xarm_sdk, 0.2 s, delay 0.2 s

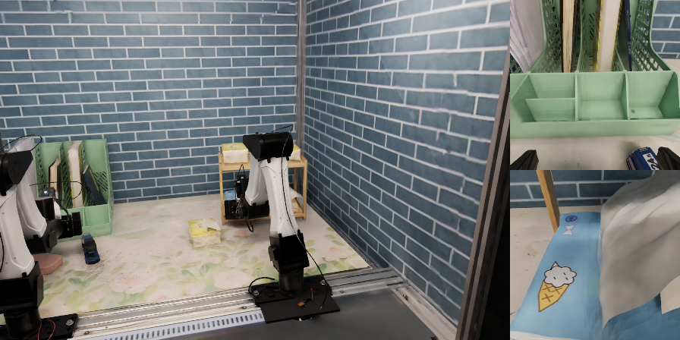R 453 -266 52, 93 -5 -36, -5 -100 1, 83. L 367 314 105, 97 7 -22, 8 -100 1, 93. Camera -765 -41 581, 93 -21 -30, -23 -97 -1
right.set_servo_cartesian([453.0, -266.1, 52.2, 178.7, -68.9, -1.6])
right.set_gripper_position(758)
left.set_servo_cartesian([366.8, 314.1, 105.0, 177.5, -77.4, 6.7])
left.set_gripper_position(850)

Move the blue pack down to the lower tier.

right.set_servo_cartesian([451.8, -266.0, 48.2, 179.0, -68.1, -1.8])
right.set_gripper_position(576)
left.set_servo_cartesian([366.9, 314.0, 105.1, 177.4, -77.4, 6.8])
